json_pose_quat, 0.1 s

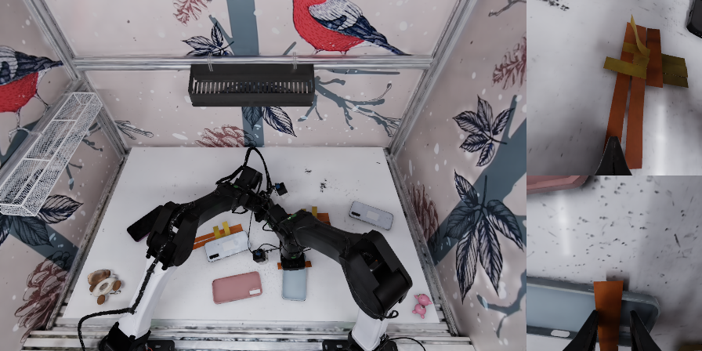R 248 -126 25, 0 -1 -100, 100 7 0, 32. L 431 -91 16, 1 -73 -69, -96 -20 19, 0. Camera -103 -53 912, 62 1 -78, 0 -100 -1
{"right": {"position": [0.248, -0.126, 0.025], "rotation": [0.003, 0.680, 0.733, -0.001], "gripper": 0.032}, "left": {"position": [0.431, -0.091, 0.016], "rotation": [0.312, 0.734, -0.552, 0.244], "gripper": 0.000}}

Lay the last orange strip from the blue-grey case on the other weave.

{"right": {"position": [0.247, -0.127, 0.024], "rotation": [-0.001, 0.680, 0.733, -0.011], "gripper": 0.033}, "left": {"position": [0.428, -0.087, 0.006], "rotation": [0.310, 0.743, -0.547, 0.227]}}
